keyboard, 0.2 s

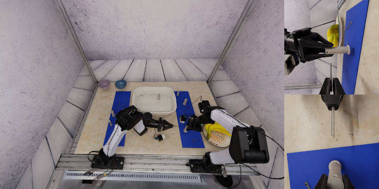R 289 789 370, -45 89 5, 17 3 99, 19. L 176 793 384, 99 3 -14, -3 100 0, 3. Camera 862, -3 76 65, 100 4 0

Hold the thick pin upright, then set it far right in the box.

R> f8 w1 x11 L> d7 f1 s1 x3
